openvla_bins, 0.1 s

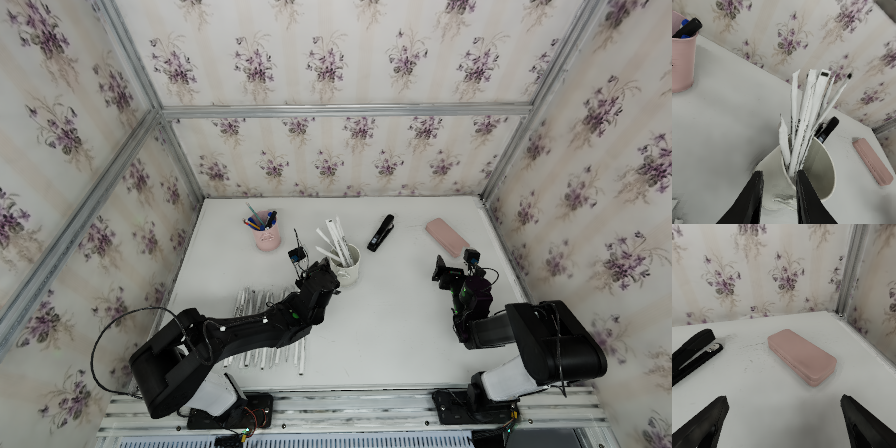R 356 112 900, 12 -64 76, 99 12 -5, 84. L -41 111 843, 10 -53 84, 86 -39 -34, 24. Camera 877, 0 -65 -76

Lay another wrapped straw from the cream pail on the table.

128 128 128 128 128 128 255 128 128 128 128 128 128 74
